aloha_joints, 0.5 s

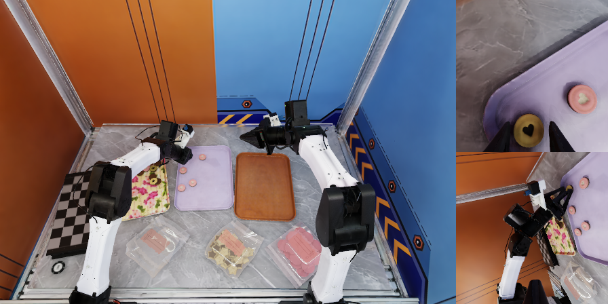R joints 7 108 95 -31 -56 58, 457 -114 258, 32 87 -38, -23 -32 -92, 0. L joints -16 140 112 -26 10 12, 577 113 28, 51 -31 -80, -52 -85 0, 37. Camera -128 -62 881, 64 0 -77, 0 -100 -1
[-0.277, 2.442, 1.946, -0.449, 0.173, 0.215, 0.40, 0.115, 1.886, 1.661, -0.542, -0.974, 1.018, 0.00]

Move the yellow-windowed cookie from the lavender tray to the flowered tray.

[-0.275, 2.438, 1.903, -0.426, 0.175, 0.215, 0.30, 0.115, 1.886, 1.661, -0.542, -0.974, 1.018, 0.00]
